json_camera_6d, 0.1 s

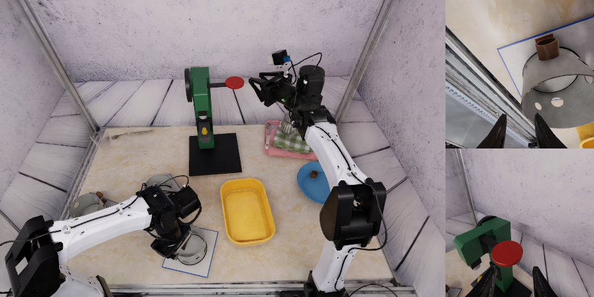R 108 -212 776, -67 -53 52, 75 -51 43, 39. L -134 307 759, 11 75 65, 53 -60 60, 30. Camera 875, -2 -65 -76
{"right": {"position": [0.108, -0.212, 0.776], "rotation": [-0.041, -0.673, -0.738, 0.745, -0.513, 0.426], "gripper": 0.039}, "left": {"position": [-0.134, 0.307, 0.759], "rotation": [-0.843, -0.275, 0.463, 0.527, -0.598, 0.604], "gripper": 0.030}}

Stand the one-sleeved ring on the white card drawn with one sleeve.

{"right": {"position": [0.107, -0.212, 0.777], "rotation": [-0.041, -0.675, -0.737, 0.745, -0.512, 0.427], "gripper": 0.040}, "left": {"position": [-0.153, 0.289, 0.720], "rotation": [-0.846, -0.273, 0.458, 0.522, -0.598, 0.607], "gripper": 0.030}}
